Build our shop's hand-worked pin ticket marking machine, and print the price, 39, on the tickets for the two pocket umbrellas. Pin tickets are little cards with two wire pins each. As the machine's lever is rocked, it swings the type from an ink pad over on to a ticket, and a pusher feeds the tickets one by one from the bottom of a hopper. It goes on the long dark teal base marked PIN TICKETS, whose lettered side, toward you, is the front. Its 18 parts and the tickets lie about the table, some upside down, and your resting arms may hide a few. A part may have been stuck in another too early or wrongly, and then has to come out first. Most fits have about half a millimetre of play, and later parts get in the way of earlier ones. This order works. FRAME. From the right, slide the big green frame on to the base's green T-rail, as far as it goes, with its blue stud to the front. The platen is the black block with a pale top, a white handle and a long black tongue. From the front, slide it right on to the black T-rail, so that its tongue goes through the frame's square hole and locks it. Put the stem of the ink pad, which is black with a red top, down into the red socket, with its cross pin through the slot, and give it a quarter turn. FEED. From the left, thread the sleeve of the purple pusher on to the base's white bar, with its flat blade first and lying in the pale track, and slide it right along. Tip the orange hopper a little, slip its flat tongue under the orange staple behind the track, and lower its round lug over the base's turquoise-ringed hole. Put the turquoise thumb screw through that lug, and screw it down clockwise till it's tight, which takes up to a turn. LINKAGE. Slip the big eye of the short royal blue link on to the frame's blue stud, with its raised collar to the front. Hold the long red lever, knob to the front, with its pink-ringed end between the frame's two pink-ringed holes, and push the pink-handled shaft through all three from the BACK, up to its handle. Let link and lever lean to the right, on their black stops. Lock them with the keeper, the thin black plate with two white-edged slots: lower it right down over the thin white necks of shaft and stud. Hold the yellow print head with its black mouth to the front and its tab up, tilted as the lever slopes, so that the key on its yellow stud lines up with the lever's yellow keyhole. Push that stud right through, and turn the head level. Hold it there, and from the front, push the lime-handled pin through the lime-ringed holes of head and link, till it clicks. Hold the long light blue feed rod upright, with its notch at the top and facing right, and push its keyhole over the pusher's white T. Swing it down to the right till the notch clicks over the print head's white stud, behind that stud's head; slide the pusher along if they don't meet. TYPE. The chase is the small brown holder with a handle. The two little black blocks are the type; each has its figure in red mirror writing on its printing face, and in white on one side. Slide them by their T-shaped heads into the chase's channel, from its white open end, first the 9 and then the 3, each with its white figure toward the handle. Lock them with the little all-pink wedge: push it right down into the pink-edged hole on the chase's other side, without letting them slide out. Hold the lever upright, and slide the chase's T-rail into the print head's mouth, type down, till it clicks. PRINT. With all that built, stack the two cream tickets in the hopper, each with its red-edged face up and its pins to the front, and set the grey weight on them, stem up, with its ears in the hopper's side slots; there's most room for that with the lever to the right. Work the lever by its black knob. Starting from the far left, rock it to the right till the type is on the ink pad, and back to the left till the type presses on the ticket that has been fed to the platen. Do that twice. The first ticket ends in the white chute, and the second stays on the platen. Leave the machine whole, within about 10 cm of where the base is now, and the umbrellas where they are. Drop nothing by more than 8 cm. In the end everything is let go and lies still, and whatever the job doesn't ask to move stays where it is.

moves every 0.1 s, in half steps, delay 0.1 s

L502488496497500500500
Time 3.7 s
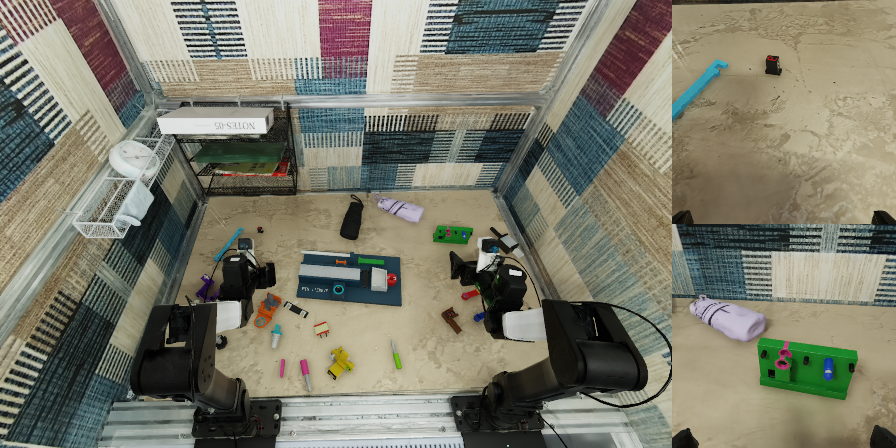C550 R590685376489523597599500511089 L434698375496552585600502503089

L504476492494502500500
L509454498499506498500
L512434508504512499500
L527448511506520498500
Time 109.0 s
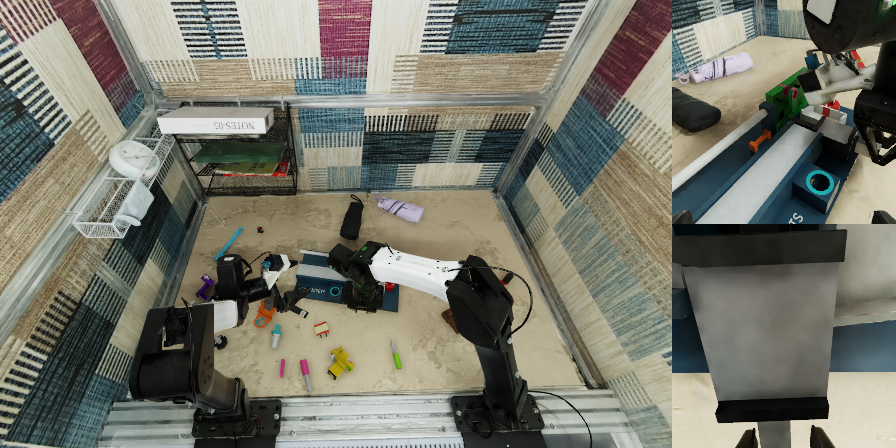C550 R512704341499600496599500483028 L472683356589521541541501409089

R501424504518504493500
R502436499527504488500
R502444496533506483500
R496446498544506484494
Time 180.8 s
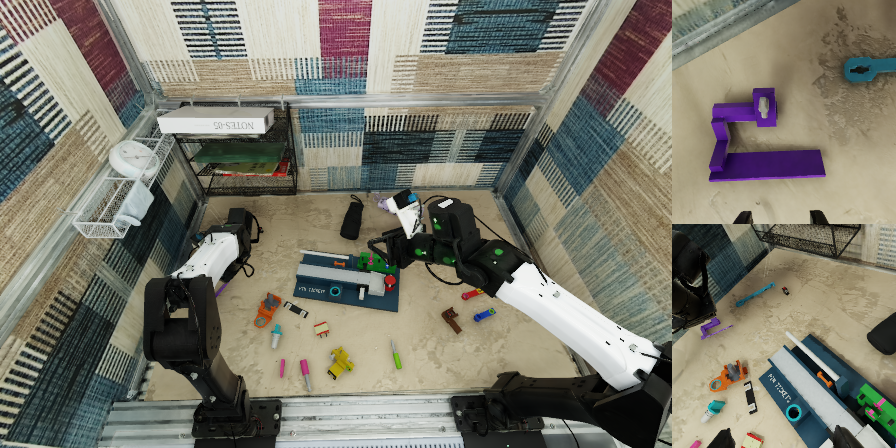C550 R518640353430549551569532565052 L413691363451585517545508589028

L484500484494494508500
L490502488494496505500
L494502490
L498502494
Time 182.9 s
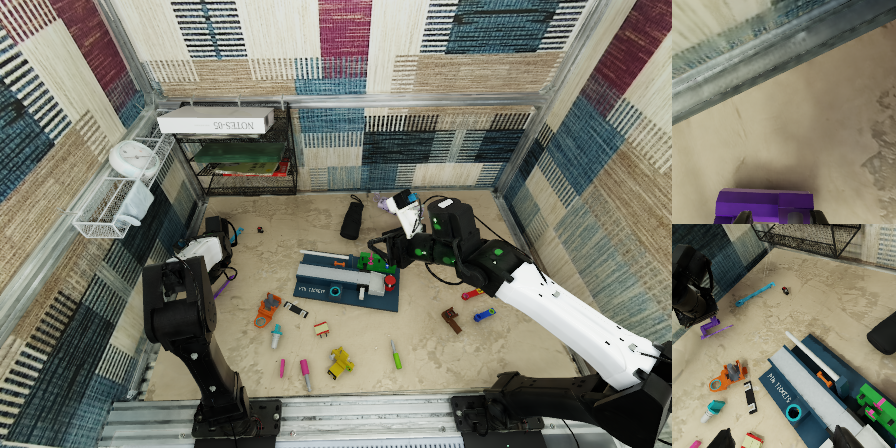C550 R518640353430549551569532565052 L395704365446583511539513591028

L503518516503506495500
L504516515503506495500
L503516513503506495500
L503518510503506495500
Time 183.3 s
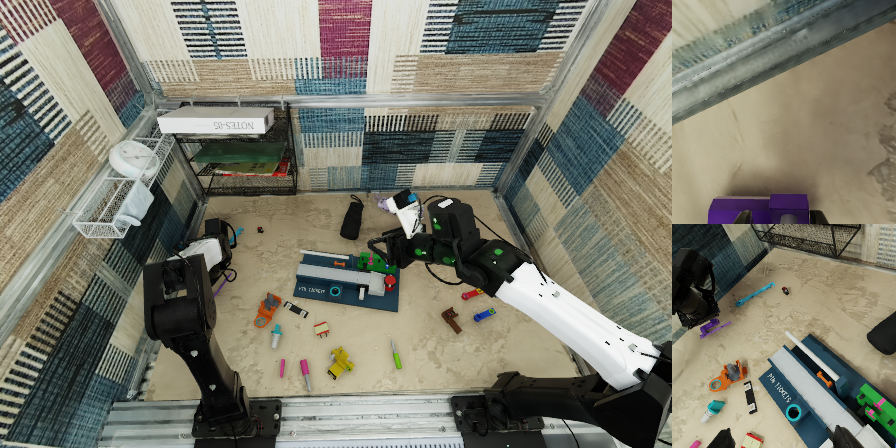C550 R518640353430549551569532565052 L394706365446584511539513591028

L503516510503506495500
L505512512503506495500
L506508513503506495500
L507506515505506496500
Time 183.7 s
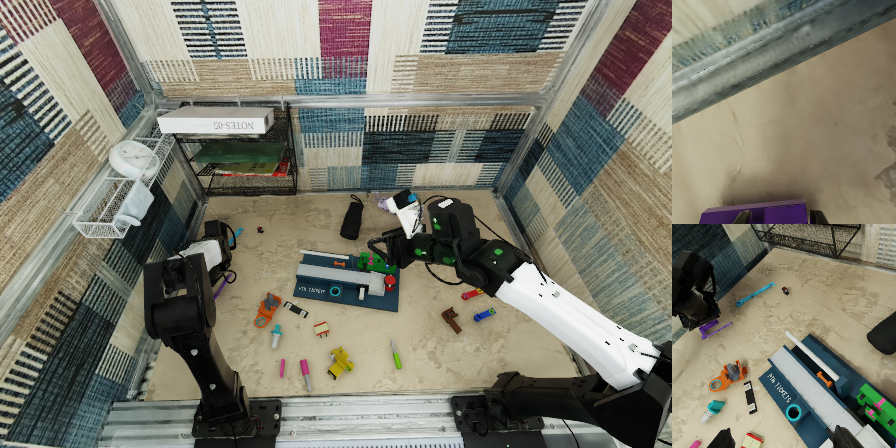C550 R518640353430549551569532565052 L394707365446584510539514591028

L507504515505506496495
L507504515505506496495
L506504510503506495494
L505504506502504496500
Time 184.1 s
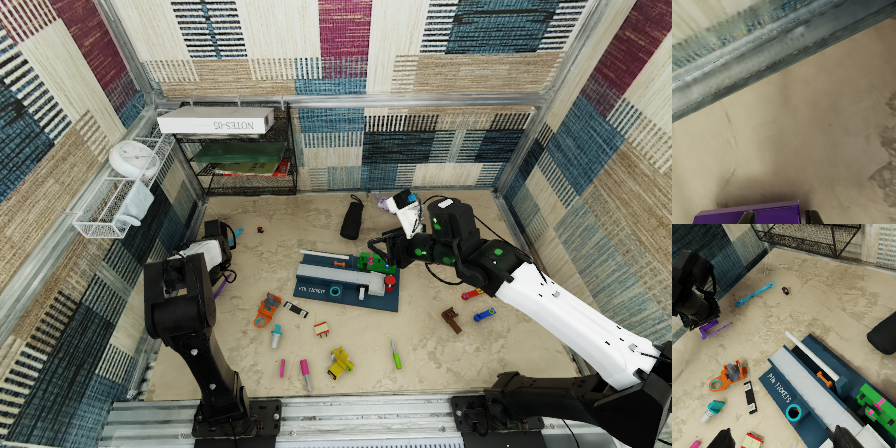C550 R518640353430549551569532565052 L394707366447584512540512591022

L503504503
L501502502
hold
hold
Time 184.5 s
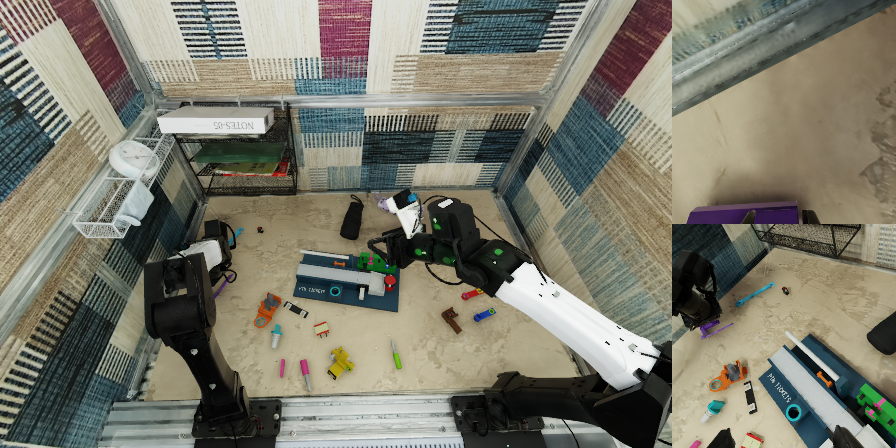C550 R518640353430549551569532565052 L395708367449585513542511590020

L499500498500500500495
L499498498500500500495
hold
hold
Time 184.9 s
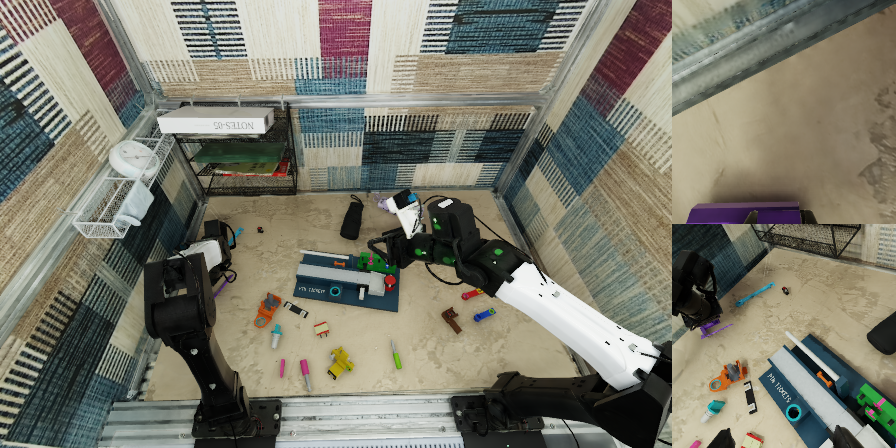C550 R518640353430549551569532565052 L395708367449585513542511590018

hold
L500500497498500501495
L500500497498500501505
hold
hold
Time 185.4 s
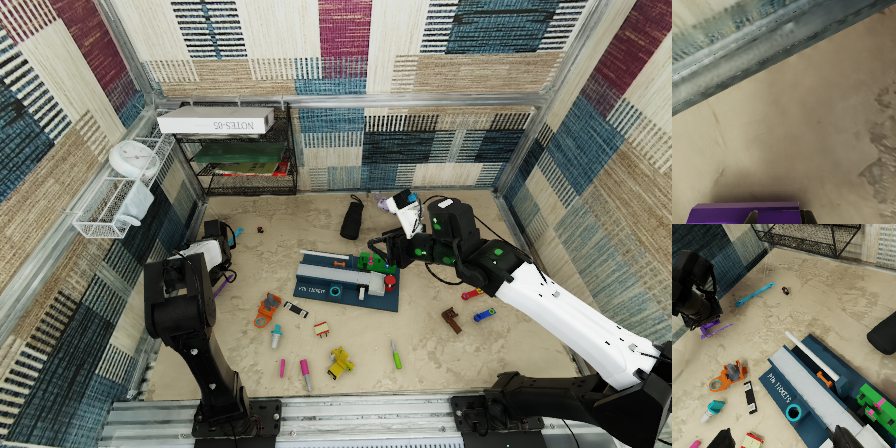C550 R518640353430549551569532565052 L395708367449585513542511590018

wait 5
L500482497
L500466497
L498444504504500502500
L496424514513500502500
L497394539529504507500
L495372559542508509500
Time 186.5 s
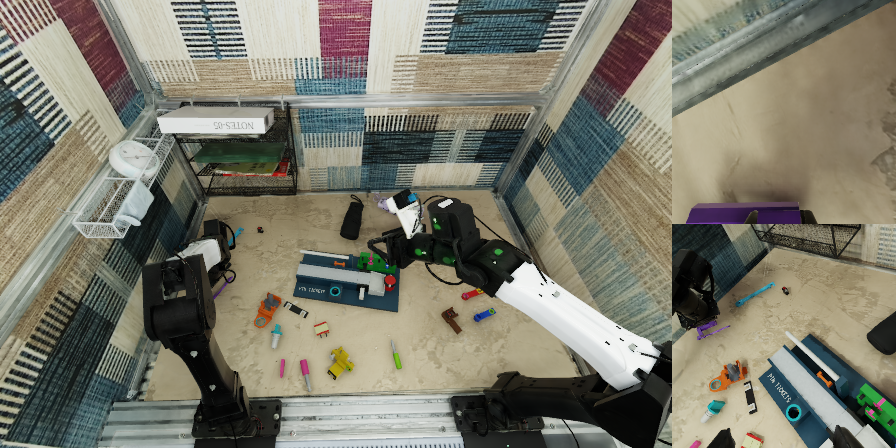C550 R518640353430549551569532565052 L395704365449585512542512590018

L513376578547518510500
L531390589552528509500
L552416595549538508500
L569436597548544507500
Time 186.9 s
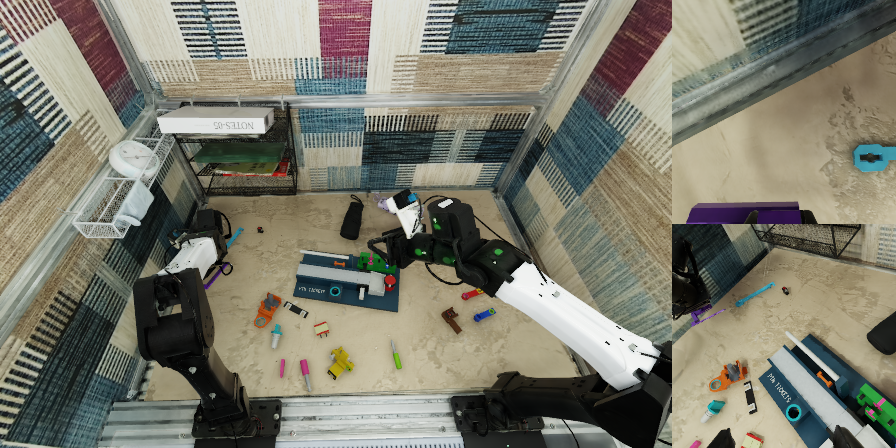C550 R518640353430549551569532565052 L397691373447579532550499587018

L576452590544548505500
L578454589544550505500
L581444586546550508500
L586434587549550508500
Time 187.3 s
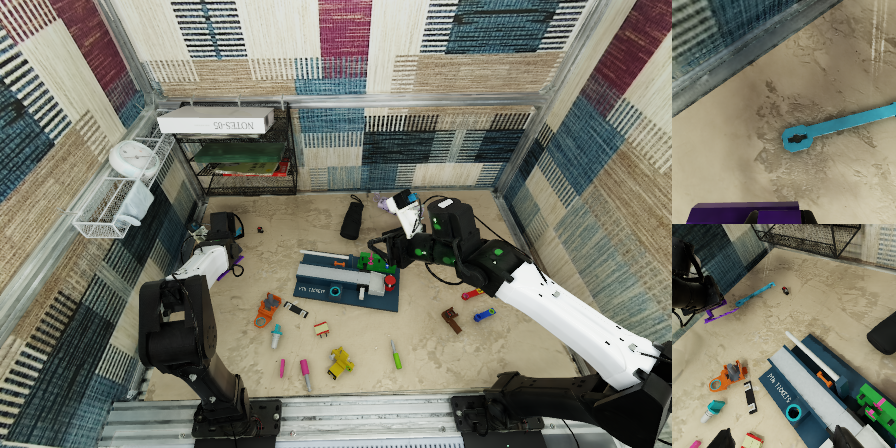C550 R518640353430549551569532565052 L408692380455574550568493573018

L591424583552550509500
L590418578552550509500
L592414569553550510500
L594410565555550509500
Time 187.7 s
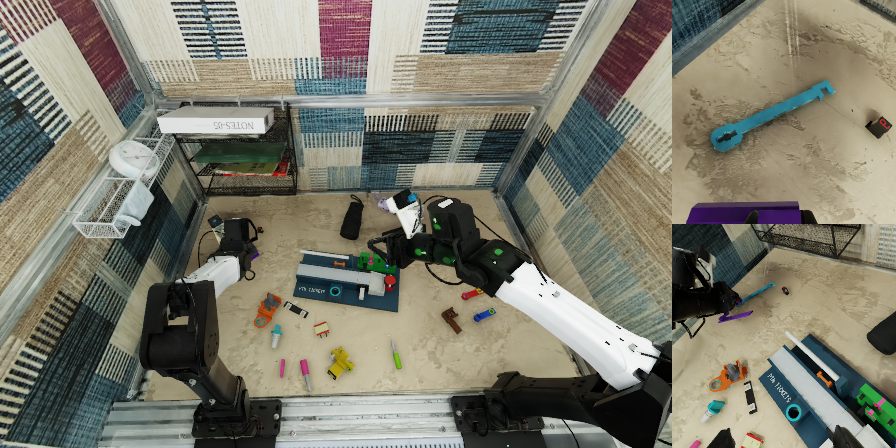C550 R518640353430549551569532565052 L420691386465565568583488554018

L597406556556550510500
L599398549557550509500
L600392541559548511500
L601386535559548511500
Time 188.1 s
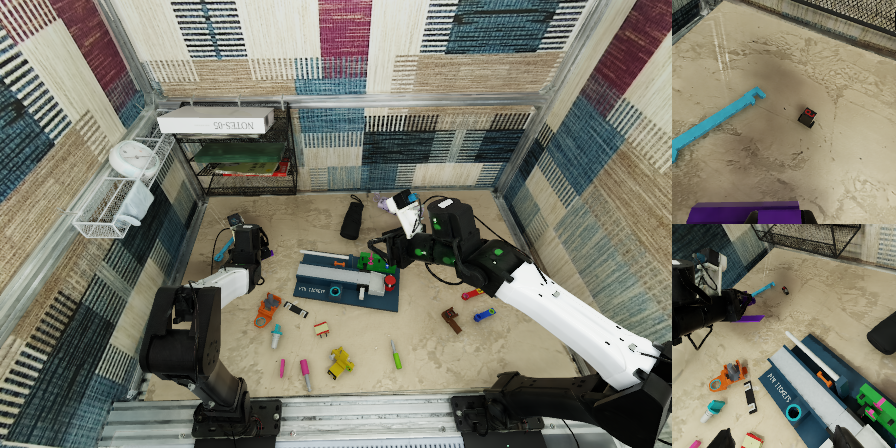C550 R518640353430549551569532565052 L433689389479553582594487532018

L601382527562548511500
L599380518562548511500
L600378507563546510500
L599372500566546510500
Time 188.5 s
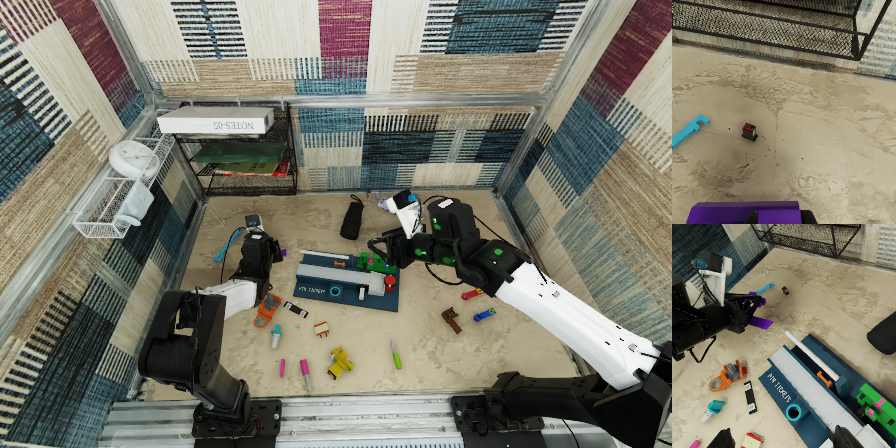C550 R518640353430549551569532565052 L445684388493539592599491511018

L600394489559546511500
L598416480552544509500
L575426486544534505500
L554454496530526501500
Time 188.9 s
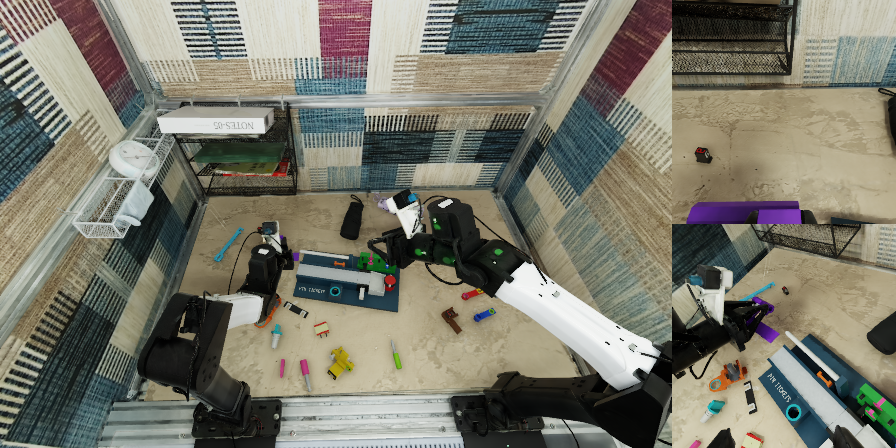C550 R518640353430549551569532565052 L457681384509527596600498491018

L539478503520518502500
L532492504513514500500
L528504502507512499500
L525498505509510498500
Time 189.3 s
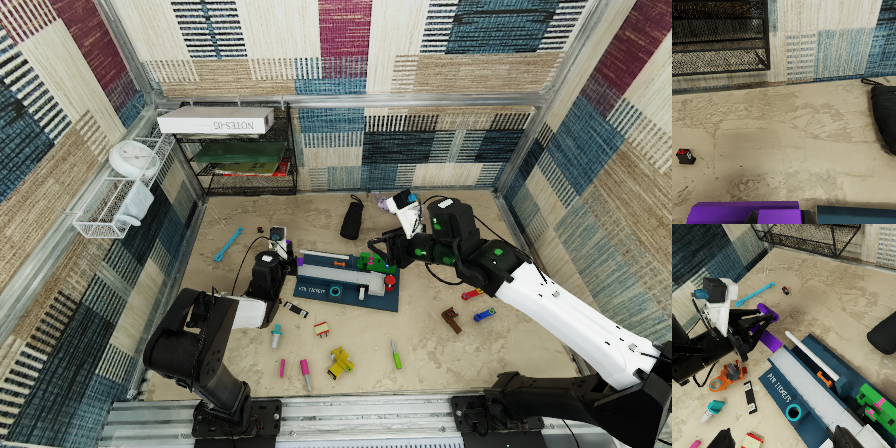C550 R518640353430549551569532565052 L459686383511528595599501488018

L523484509512510495500
L525482511513510494500
L526480509515510493500
L527480511515510493500
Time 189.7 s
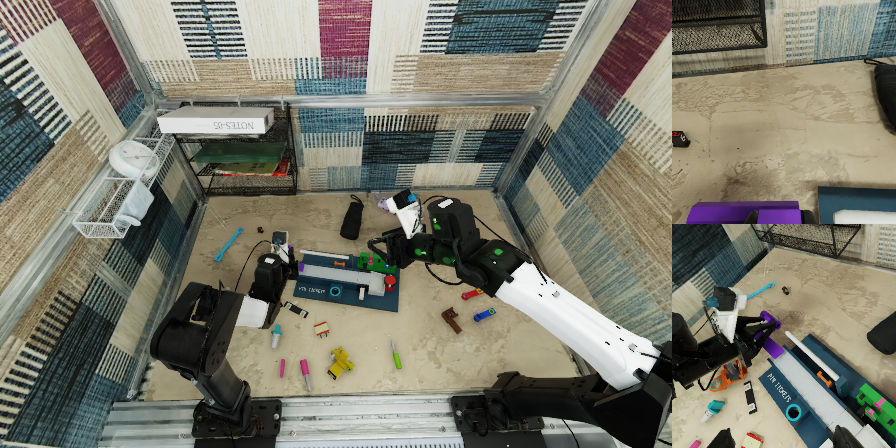C550 R518640353430549551569532565052 L459690383511532594599502487018

L527478511515510493500
L527470511515508493500
L526476509513508494500
L526482509510508494500
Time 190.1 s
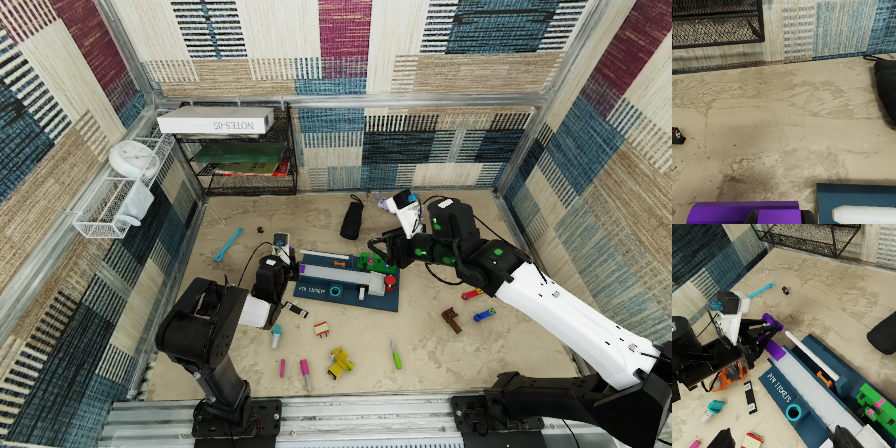C550 R518640353430549551569532565052 L460692383512531594599502487018

L525488508510508494500
L525488508508508494500
L524490506506508495500
L522490505506508495500
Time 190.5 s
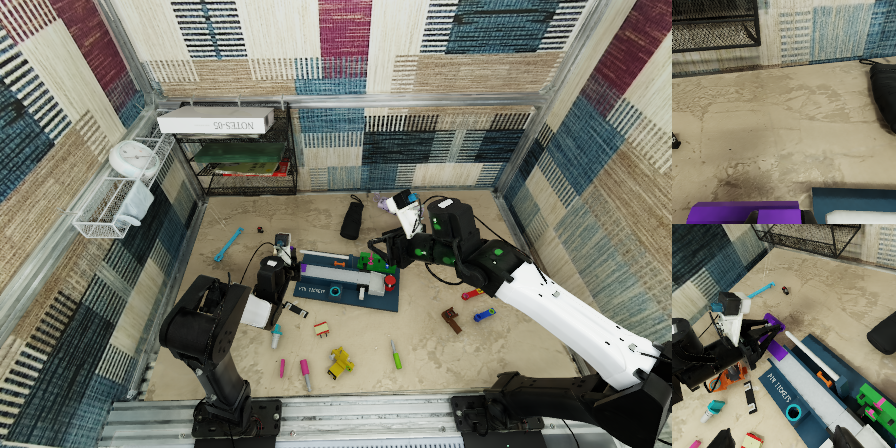C550 R518640353430549551569532565052 L461692383513529595599501486018

L522490505506508495500
L521490503505508496500
L521490503505508496500
L517490504505506496500
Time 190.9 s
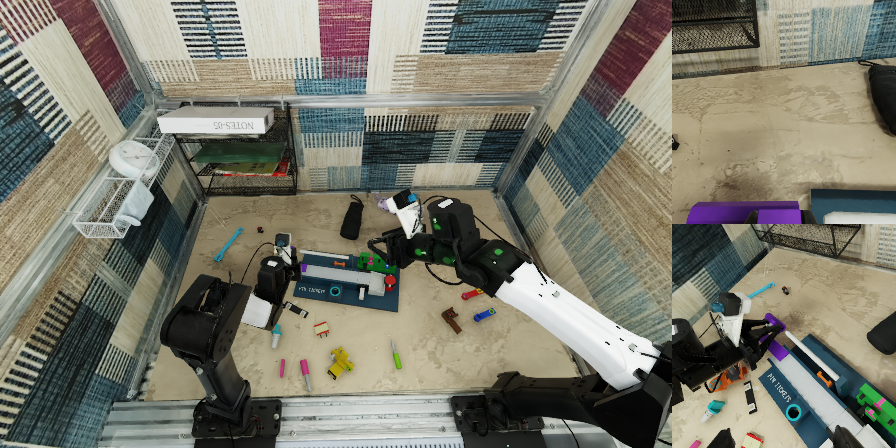C550 R518640353430549551569532565052 L462692383513529595599501486018

L514490504505506496500
L510490505503504497500
L508490504
L505490503
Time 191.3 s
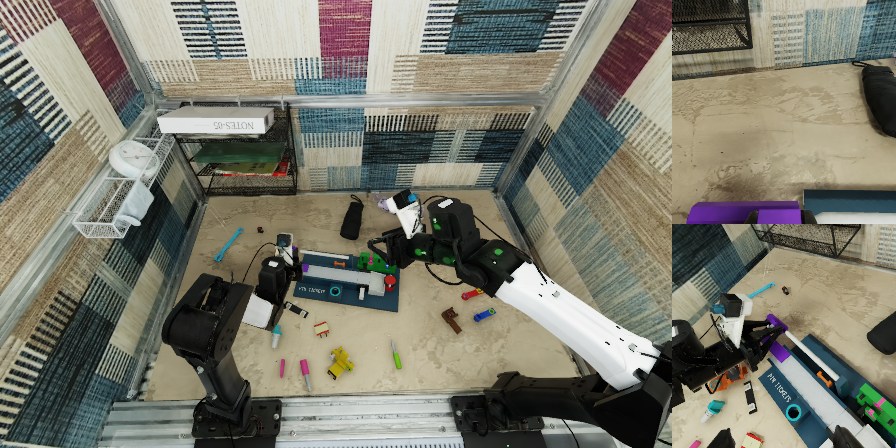C550 R518640353430549551569532565052 L463692383515528595599501484018

L501490504
L500490506
L498490504
L497490505
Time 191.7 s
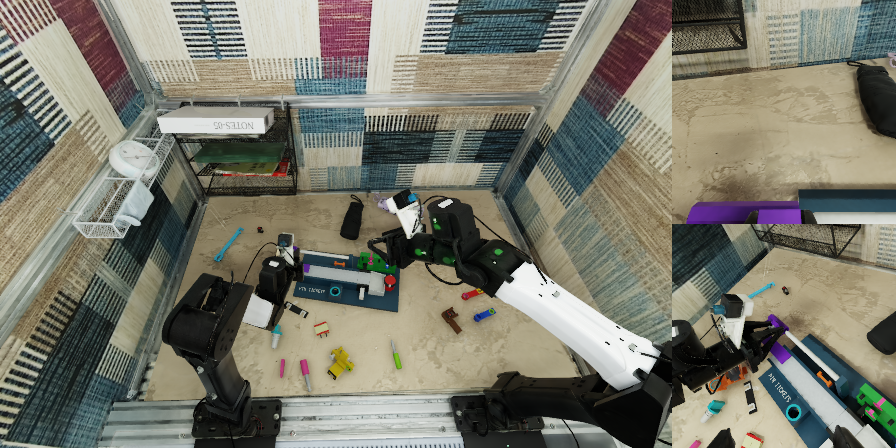C550 R518640353430549551569532565052 L464691383517528594598500483018

L497492503
L497492503
L497492503
L497492503
L497492503
L497492503
L500492503
L500492503
L500492503
L500492503
L500492500
L497492497502502499500
L497492497
L499494496
L499498496
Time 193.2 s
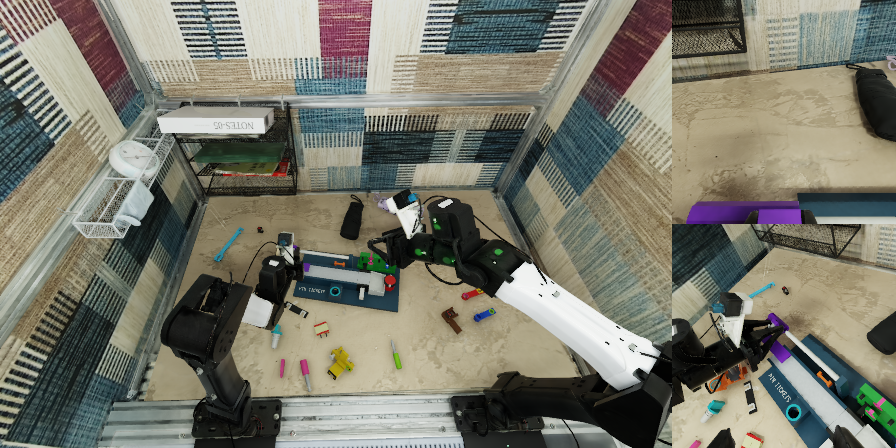C550 R518640353430549551569532565052 L464690383517527595598500483018

L499504496
L499504496
L499504496
L499504496
L499504496
L497504497
L497504497
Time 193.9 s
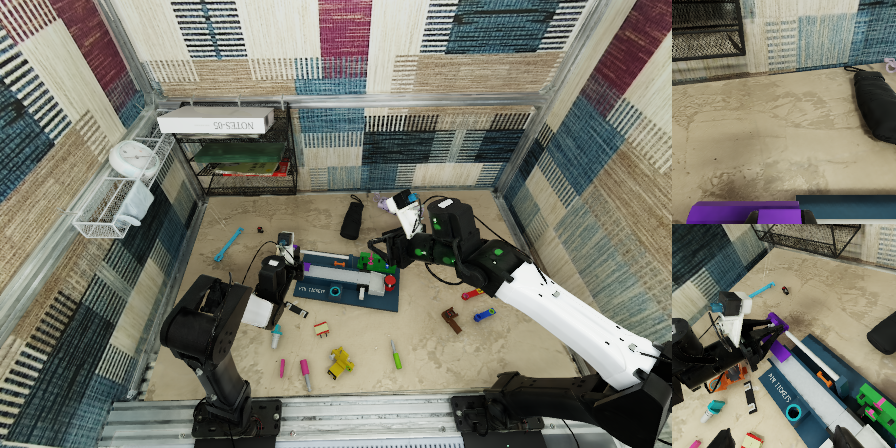C550 R518640353430549551569532565052 L464690383517527595598500482018

L497504497
L497504497
L496504495
L497504497
hold
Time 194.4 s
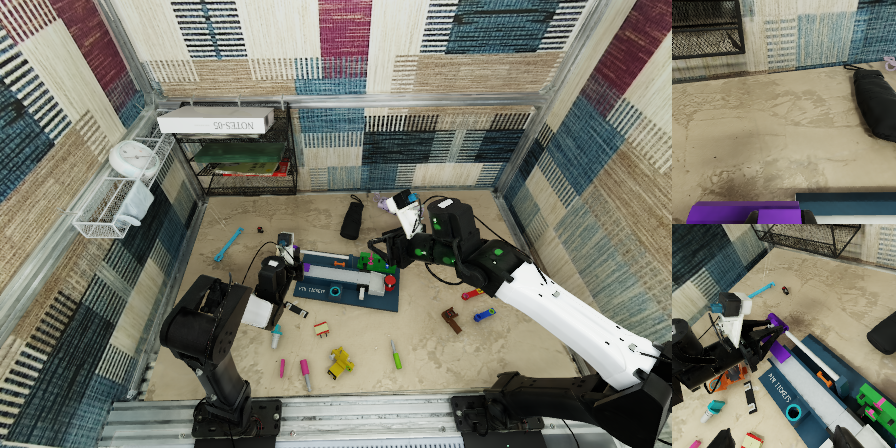C550 R518640353430549551569532565052 L464691383517528594598500482018

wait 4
L501500502
L503498503503500500500
hold
hold
hold
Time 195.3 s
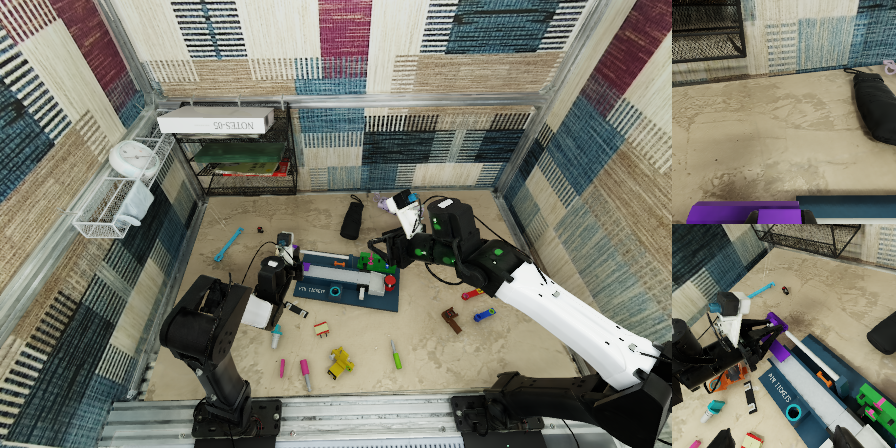C550 R518640353430549551569532565052 L464689383518526595598500482018

L500506500
L500508500
L500508500
L500508500
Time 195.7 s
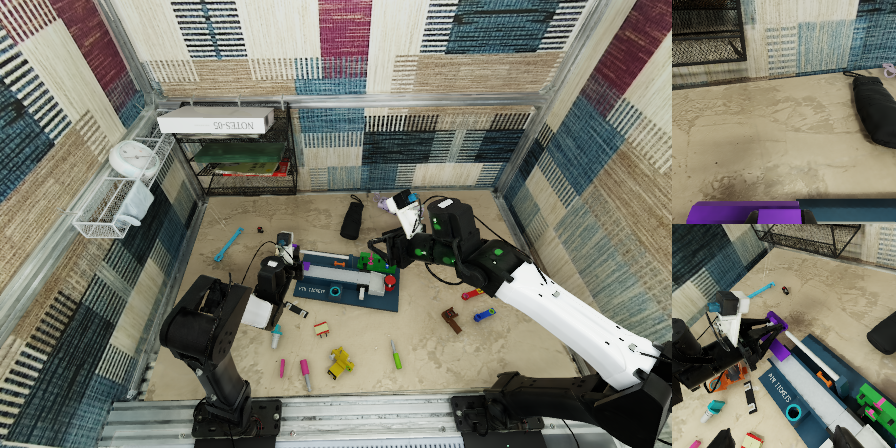C550 R518640353430549551569532565052 L464689383518525595598500482018

L500508500
L500506500
L500504500
hold
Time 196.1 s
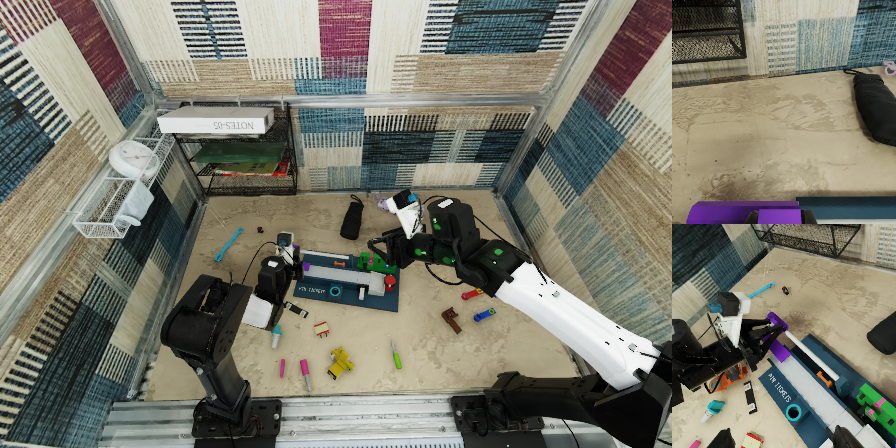C550 R518640354430549551569532565052 L464690383518526595598500482018

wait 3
L503498500500500500507
L504496499
L504498499
L503500497
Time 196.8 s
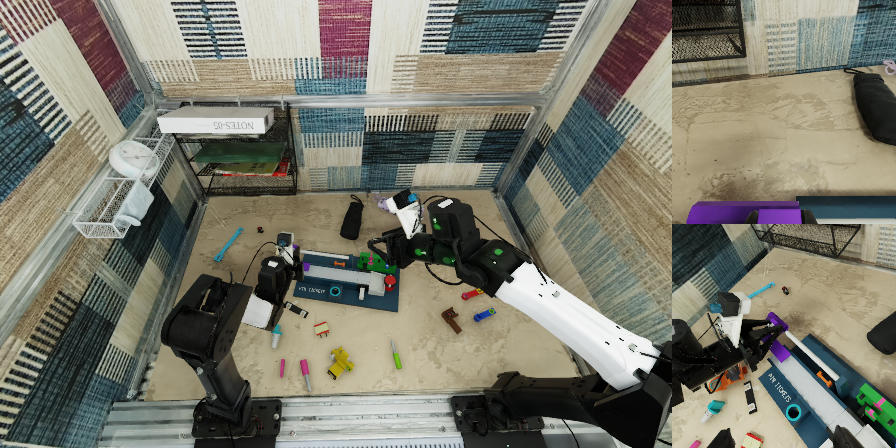C550 R518640354430549551569532565052 L464690383517526595598500482018

L500502497
L500504497498498501500
L505504496
L507504496
L512504495
L510504497
L513504497
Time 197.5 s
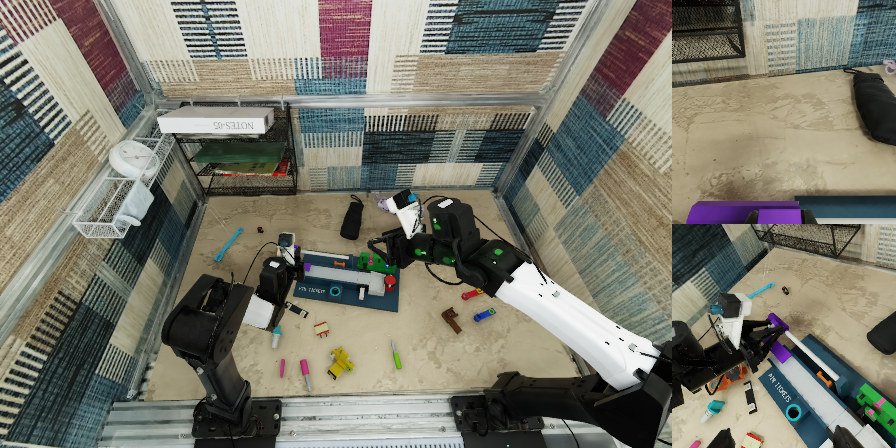C550 R518640354430549551569532565052 L465690383516526595599501483018

L517504496499502498500
L515504496
L516502497
L514500498
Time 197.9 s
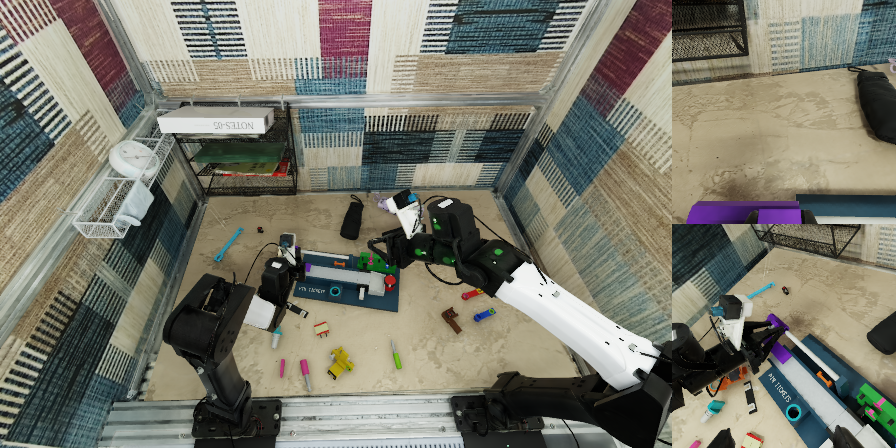C550 R518640354430549551569532565052 L465690383515526595599501485018

L514500498
L516500497
L514500498
L514500498
L514500498
L514500498
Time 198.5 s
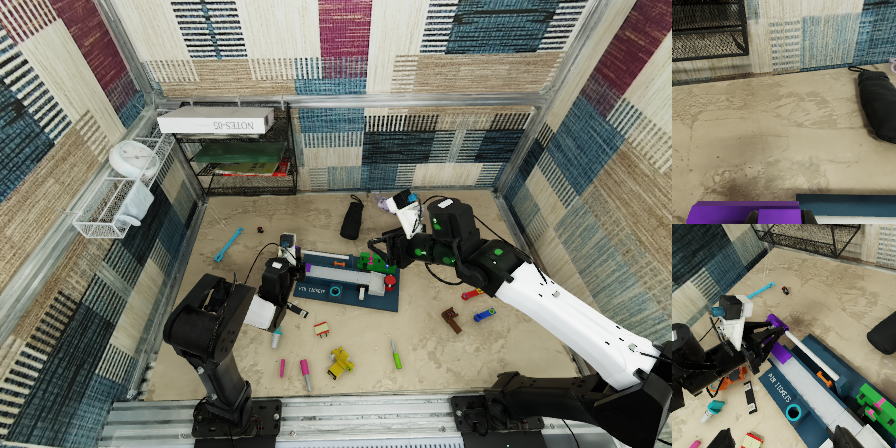C550 R518640354430549551569532565052 L465691383515527595599502485018

L512496498
L497492503
L493492504
L493492504
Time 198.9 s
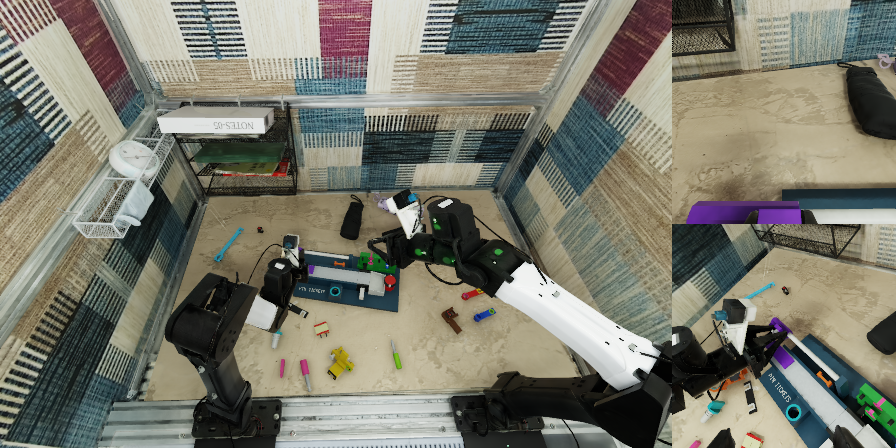C550 R518640354430549551569532565052 L467691382518527595598500482018

L494492502
L497492503
L497492503
L498492501
L498492501
L498492501
L498494501
L513494500502498499509
L529494497503496497500
L543494495503494497500
L552494493503494500500
L556494492504496499500
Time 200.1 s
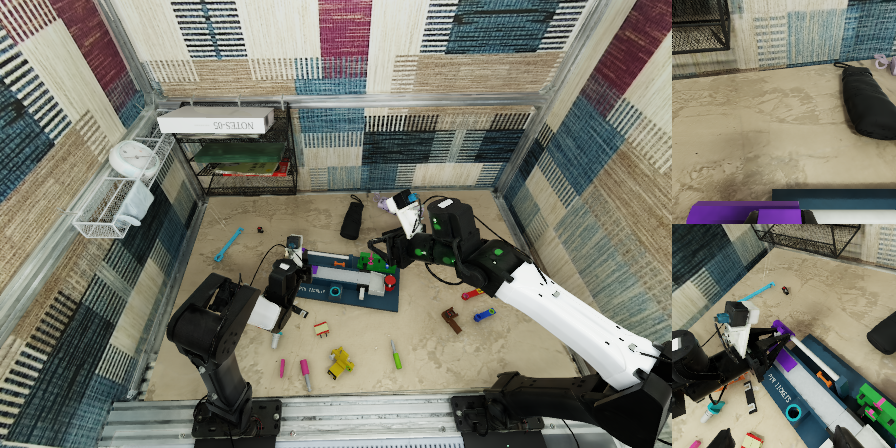C550 R518640354430549551569532565052 L472691381517528594598500482018

L554494493504494499500
L556494495506494498500
L556496495506494498500
L554496496504494499500
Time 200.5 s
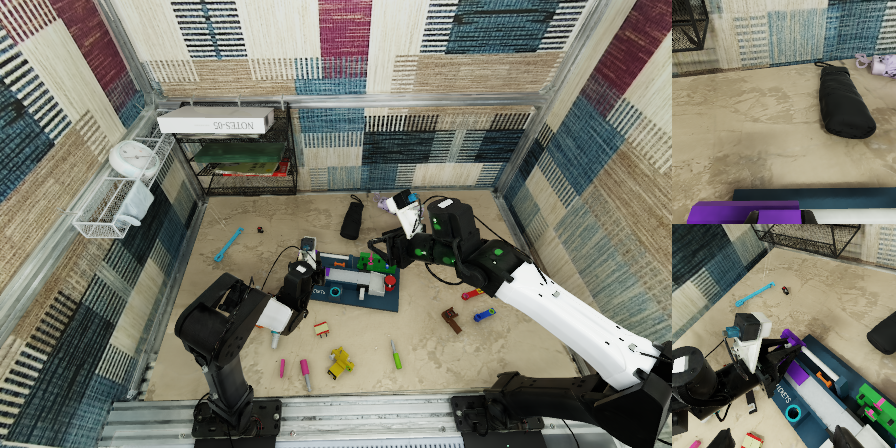C550 R518640354430549551569532565052 L482691379518528594598500482018

L551496496504494499500
L551496496506492500500
L549498496506492500500
L536496499506492500500
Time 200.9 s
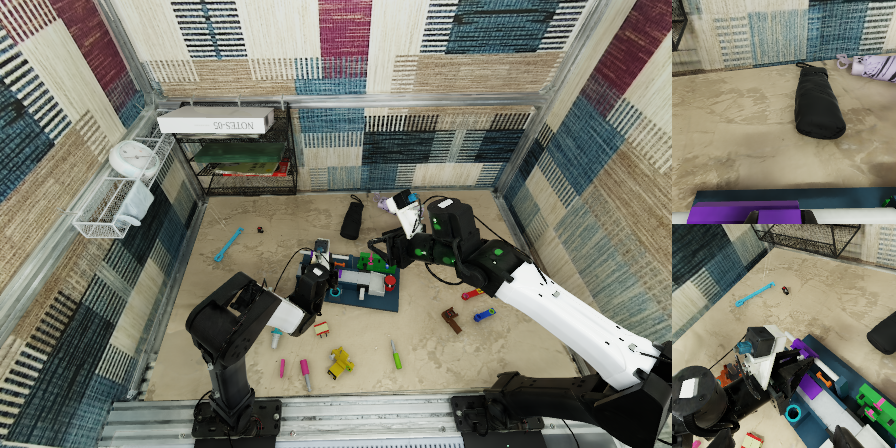C550 R518640354430549551569532565052 L491691377519528594598500481018

L527498501504492499500
L524498501504492499500
L527498501504494499500
L524498501504494499500
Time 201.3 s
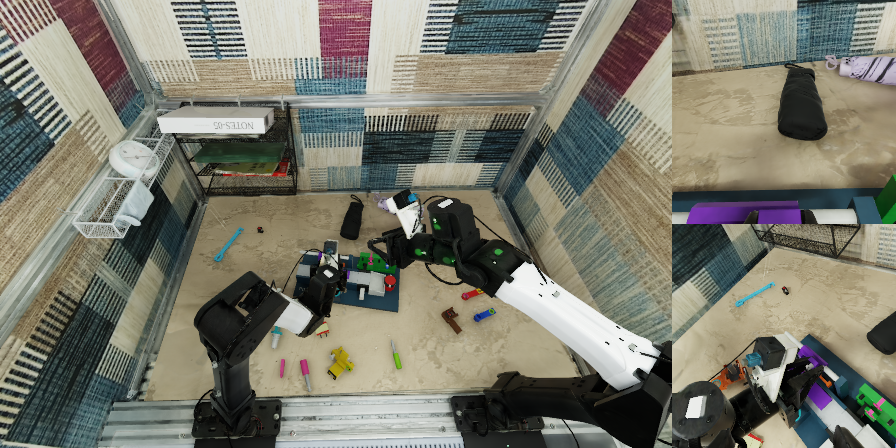C550 R518640354430549551569532565052 L495691377519527594598500481018

L517498501504494499500
L515498503504494499500
L517498501504494499500
L520496502504496499500
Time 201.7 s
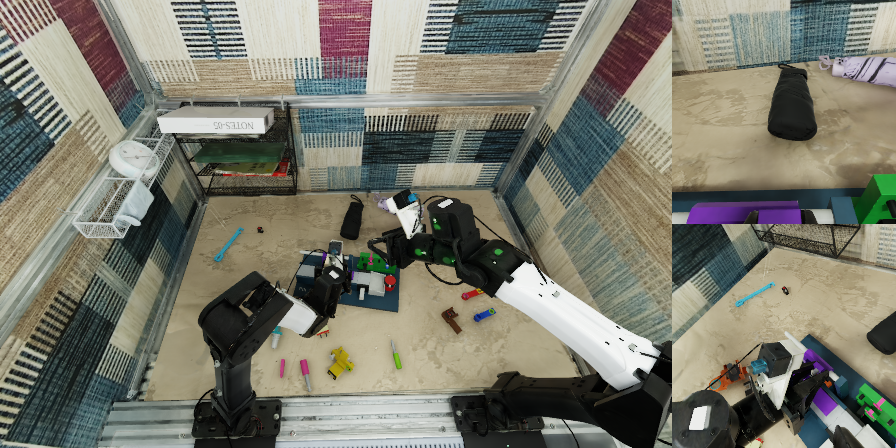C550 R518640354430549551569532565052 L498691376519527594598500481018

L520496502506496500500
L515496503506496500500
L511496504506496498500
L508496504506496498500
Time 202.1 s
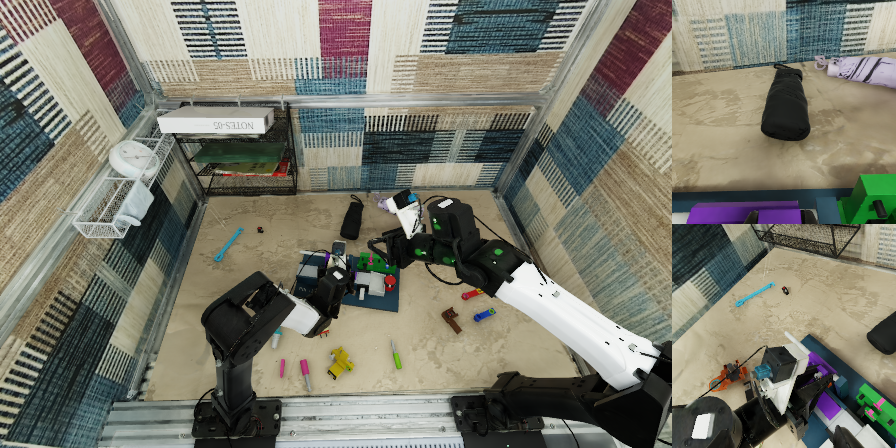C550 R518640354430549551569532565052 L500691376519527594598500480018

L505496503504494499500
L505496503504496499500
L505496503504496499500
L504496505504496499500
L501496504504496499500
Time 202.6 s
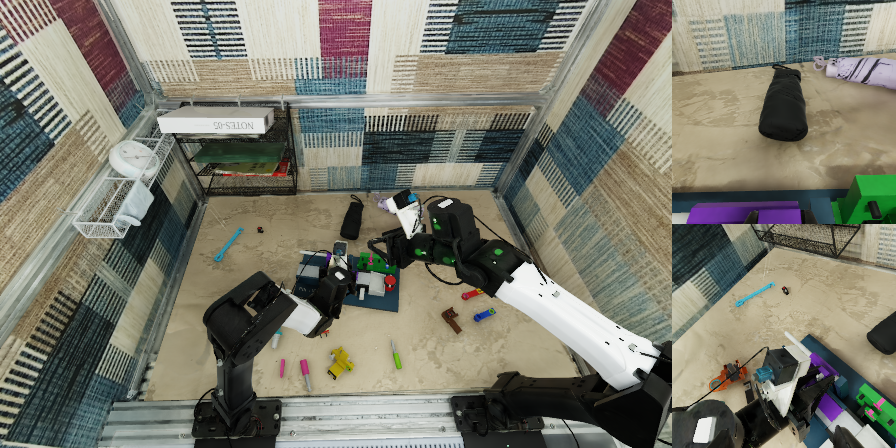C550 R518640354430549551569532565052 L501691376518527595598500481018

L498496504
L497496505
L497496505
L498496504
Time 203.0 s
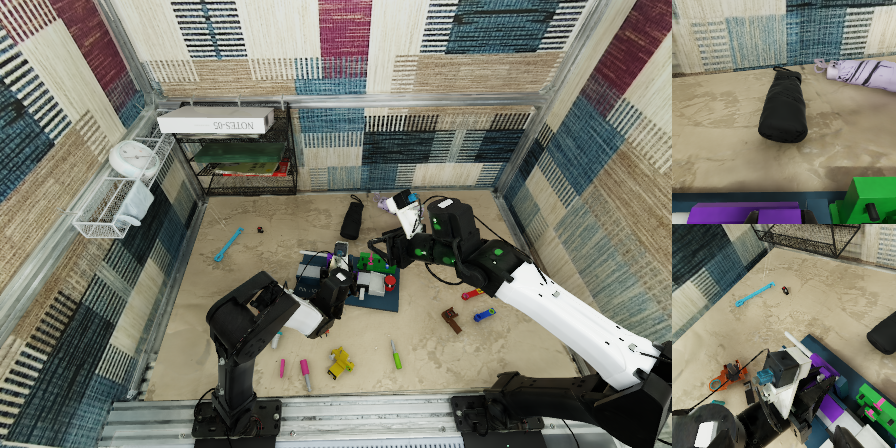C550 R518640354430549551569532565052 L501691376518526595598500482018

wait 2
L501494502
L503492500503502497500
L503492500503502497517
L503494500502502499517
L502504496498502501510
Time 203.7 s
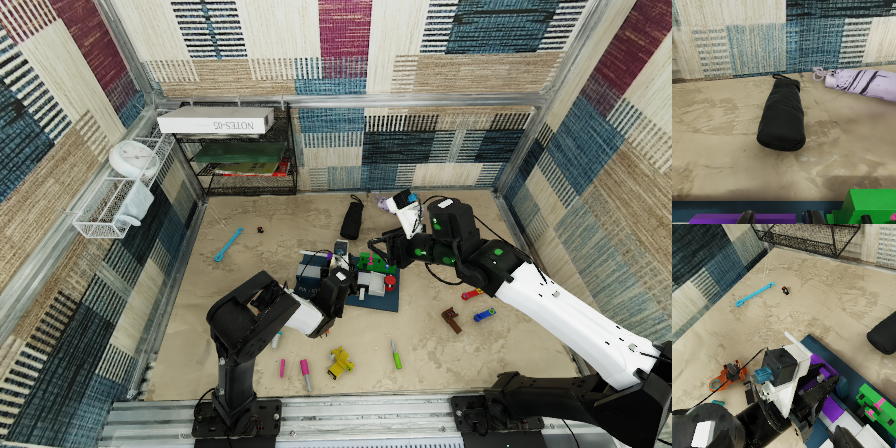C550 R518640354430549551569532565052 L502686378518520596598496482034

L494530487491502511500
L491536486489502512500
L490536488489502512500
L490532488491502511500
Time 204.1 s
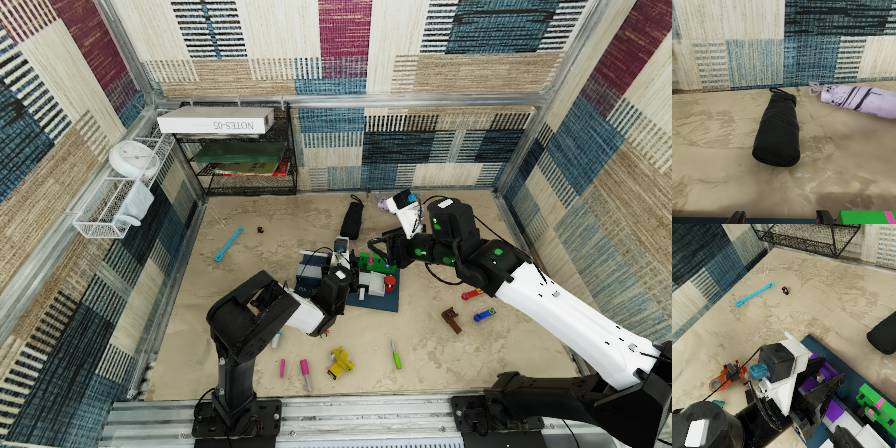C550 R518640354430549551569532565052 L502687377518520596598496482034

L495524491491502508500
L498514494494502505500
L500504497
hold
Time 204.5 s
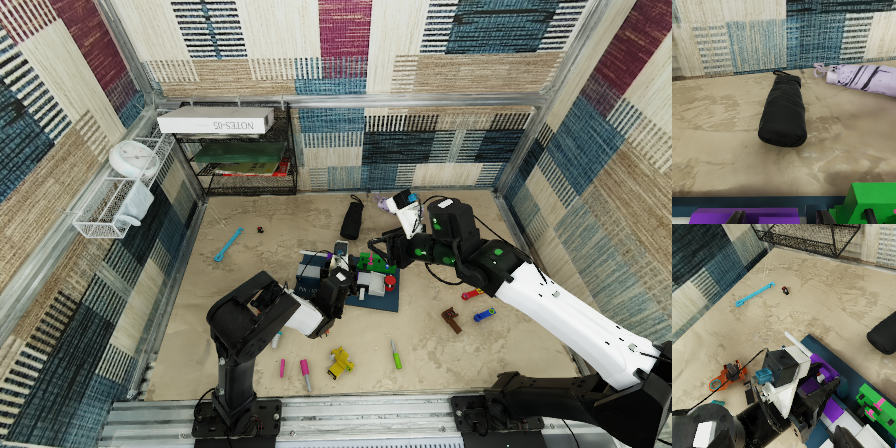C550 R518640354430549551569532565052 L501691376517525595598500482034

L503494500
L501492502
L501492502
L501492502
L501492502
L501492502
L501494502
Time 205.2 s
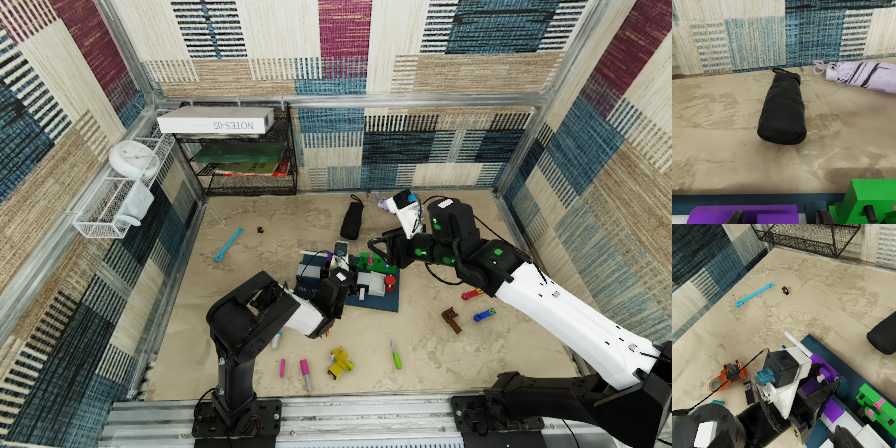C550 R518640354430549551569532565052 L501690376518525595598500482034

L501496502
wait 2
L495486488
L491476477498498501500
L489466462497500503500
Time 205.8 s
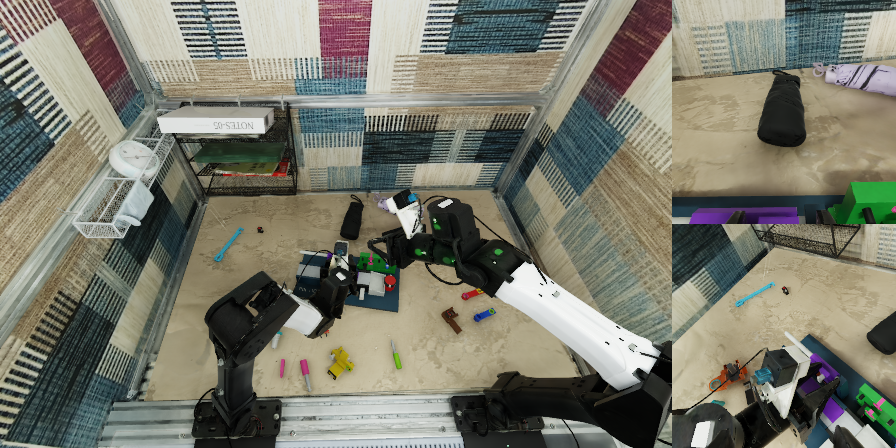C550 R518640354430549551569532565052 L500688375518524595598499482034

L492468454497502505500
L485476460495502510500
L474486472492502515500
L455488493488502520500
